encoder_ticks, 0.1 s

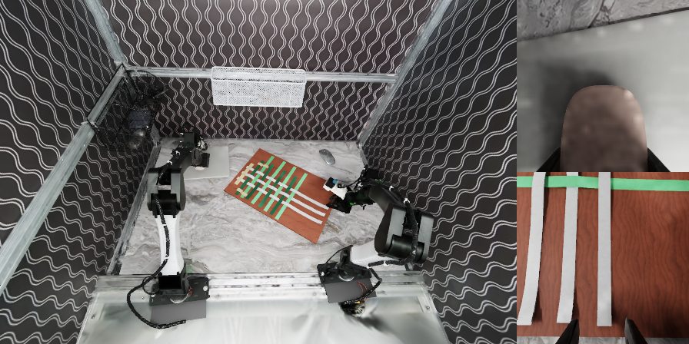R joints -23 81 45 -44 -33 -72, 266 -320 72, 35 45 -82, 78 -63 -1, 34. L joints -5 132 102 -26 3 5, 570 248 42, 55 -10 -83, -19 -98 -1, 55. Camera -142 83 885, 59 -11 -80, -12 -99 4
1781,2967,2562,1546,1667,1233,34,1988,3547,3204,1755,2084,2107,55

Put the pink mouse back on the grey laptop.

1781,2967,2562,1546,1667,1233,34,1996,3554,3190,1778,2093,2111,45
